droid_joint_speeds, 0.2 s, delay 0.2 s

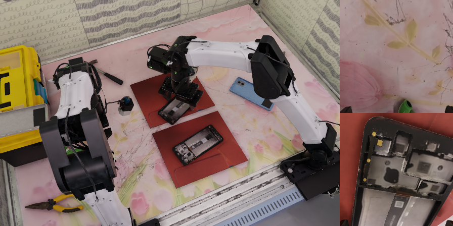R joints 39 139 119 -73 0 89, 352 -13 29, -5 -3 -100, -76 -64 5, 90. L joints -6 105 80 -66 -2 85, 330 273 88, -2 1 -100, -100 2 2, 90. Camera -122 236 837, 47 -21 -86, -40 -92 0

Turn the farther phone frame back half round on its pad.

[0.01, -0.02, -0.02, 0.01, 0.02, -0.03, 0.00, 0.00, 0.00, 0.00, 0.00, 0.00, 0.00, 0.00]
